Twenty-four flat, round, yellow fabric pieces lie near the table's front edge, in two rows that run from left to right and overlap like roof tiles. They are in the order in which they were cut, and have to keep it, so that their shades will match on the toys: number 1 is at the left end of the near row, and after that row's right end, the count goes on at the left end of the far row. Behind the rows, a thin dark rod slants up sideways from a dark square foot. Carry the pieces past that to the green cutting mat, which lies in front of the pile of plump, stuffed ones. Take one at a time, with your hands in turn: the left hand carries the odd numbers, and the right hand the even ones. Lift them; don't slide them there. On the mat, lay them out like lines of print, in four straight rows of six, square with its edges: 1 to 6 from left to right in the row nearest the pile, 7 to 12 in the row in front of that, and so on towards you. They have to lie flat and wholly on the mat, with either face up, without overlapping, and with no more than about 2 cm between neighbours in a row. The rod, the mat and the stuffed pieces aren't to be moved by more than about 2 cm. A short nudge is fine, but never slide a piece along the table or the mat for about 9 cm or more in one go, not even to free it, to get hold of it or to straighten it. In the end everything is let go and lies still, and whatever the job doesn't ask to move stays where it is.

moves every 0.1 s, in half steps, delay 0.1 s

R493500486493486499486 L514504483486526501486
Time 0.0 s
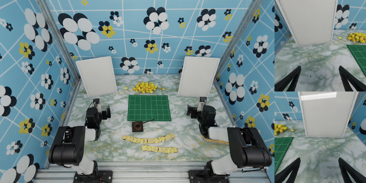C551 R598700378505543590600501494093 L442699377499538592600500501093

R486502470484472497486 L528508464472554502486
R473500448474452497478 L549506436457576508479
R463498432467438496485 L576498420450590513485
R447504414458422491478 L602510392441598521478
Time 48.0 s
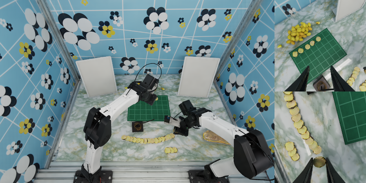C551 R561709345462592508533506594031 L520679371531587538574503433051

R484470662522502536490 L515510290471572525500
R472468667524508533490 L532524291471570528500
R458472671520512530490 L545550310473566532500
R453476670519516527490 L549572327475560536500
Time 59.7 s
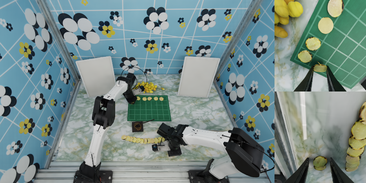C551 R550719312500600500490500599051 L492715396518598509551499414031

R511506496 L497502497
R511506496
R511504496
R511504496
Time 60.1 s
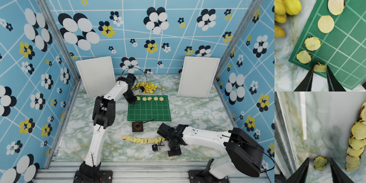C551 R550719312500600500490500599051 L492716396517598509551499414031

R511504496 L498498499500500500504
R511504496 L498498499500500500490
R511506496 L500496500500500500493
R511504496 L500494500501500498493
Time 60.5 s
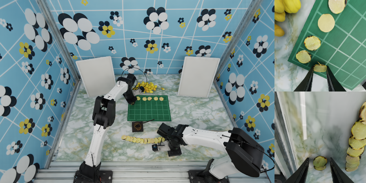C551 R550719312500600500490500599051 L492716396517598509551499414031

R511504496 L500494500501500498493
R511506496 L500496500
R511504496 L502492504
R511506496 L502490504
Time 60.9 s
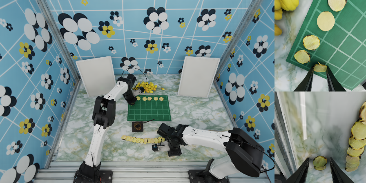C551 R550719312500600500490500599051 L492717395517598508551498414031

R511506496 L502490504
R508504499500500497472 L502490504503500500514
R506502502500500497472 L502490504503500500511
R503498503498500499485 L502486504503500497507
R500494506499500502492 L502480507
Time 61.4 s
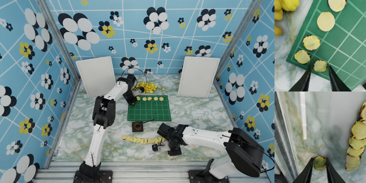C551 R550719312500600500490500599032 L492717395517598508551498414042

R492474512498500509492 L504462508505500494500
R484454516497500516492 L505446512506500492500
R482426537498502524490 L504436493506504490500
R482404555498502530490 L501428474506510490500
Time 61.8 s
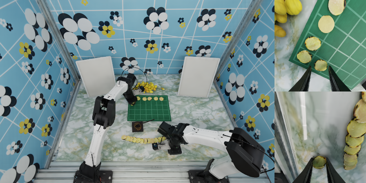C551 R549716315496600500492500600032 L492714397518598510551499414042

R493404583497506534490 L493430447505514488509
R501416598494508535490 L490436434506518490509
R504440613494510535490 L489446420508522488506
R495460624494512535490 L490452416508526488500
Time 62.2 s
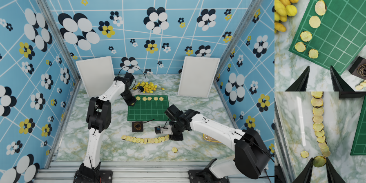C551 R550703333480598503504497600032 L490705385522597509547497412051

R479482637496516536490 L495458410508528488500
R466490649499520536490 L501460406510528488500
R439494656503524534490 L507464401509528489500
R420494660508528533490 L513466398508528491500
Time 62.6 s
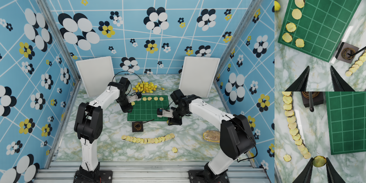C551 R549704356468595503517502599032 L487700368526596507538497407051

R392494652510534529490 L530470402505528494500
R373494644509538526490 L537478403504526495500
R349496629509540523490 L547486407501524498500
R339500616509544523490 L549492408499520502500
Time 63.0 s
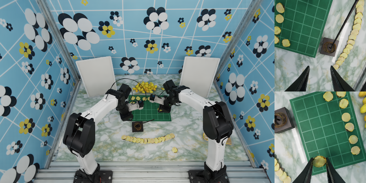C551 R531706379460591513533501594032 L492696352529596506525499403051

R348506599507546519490 L555494416499516504500
R362510593507548516490 L554498420498510509500
R391514576507544511490 L552504429498506512500
R416518562506540508490 L550506435498502512500
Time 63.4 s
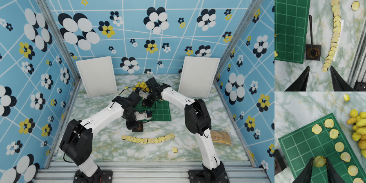C551 R507710391457587523550501587032 L503695338528596503513499401051

R456522539503530503490 L545510444497500513500
R482524527502520501490 L541514451498498514500
R499520520503512500490 L537514463498496514500
R499514520503506500490 L533516473498496512500
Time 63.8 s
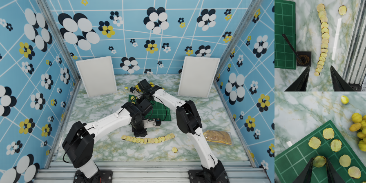C551 R503715393461588526559502581032 L511695329524597502509499400051

R497508519504504501490 L521514491498496509500
R496506517 L507510501499496507500
R496500517506502502490 L502506507500496506500
R496496517506502502490 L500504506500496506500
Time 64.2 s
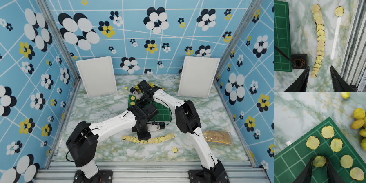C551 R503716394462589526560502580032 L514696327521598501511499401051

R496494517506502502490 L500504506
R494494516505502504490 L502504504
R494494513 L500504503
R496496507 L498504499
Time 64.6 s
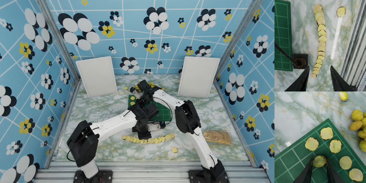C551 R502716395461588528560501580032 L514697328520598502512500401051

R497498503
hold
hold
hold
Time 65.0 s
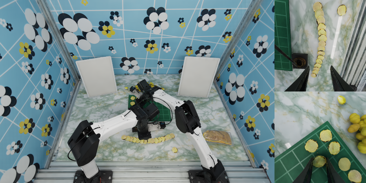C551 R502716396461587529560501580032 L514697327519598502512499401051

hold
R500500497500500500514 L505510491500502497500
R500500497500500500510 L509518484
R501496498500500500507 L518528473500504494500
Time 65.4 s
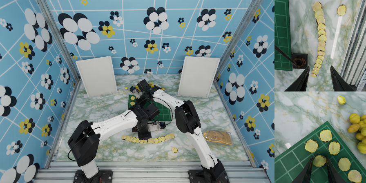C551 R502716396461587529560501580042 L515698326519598502511499401051

R501490498 L523538467501504493500
R500472500502500504500 L535538464501506493500
R497456503505498507500 L550534466501506493500
R516426490506490508500 L571530471501508493500
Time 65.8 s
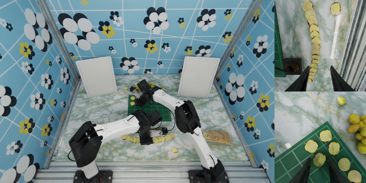C551 R502716396461587529561501580042 L519702320520598500507499400051

R534398479508482512500 L587534474500508497500
R570360452508478512509 L612526482503508497500
R594328438512478513509 L634516487504506495500
R603328415512478513506 L640508490504502498500
